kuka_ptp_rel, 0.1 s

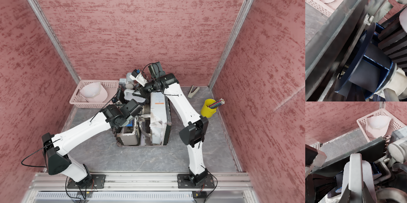R joints 28 118 134 -63 -43 -19, 384 33 319, 12 82 -56, 92 -30 -26, 15. L joints -51 92 89 -63 -34 -78, 300 80 227, 64 9 -77, 46 -85 27, 0. Camera -121 -68 885, 62 0 -79, 0 -100 0

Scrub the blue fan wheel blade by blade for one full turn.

R: PTP_REL {A1 0.14, A2 -0.74, A3 -2.33, A4 2.05, A5 0.01, A6 0.14}
R: GRIP(0.0)
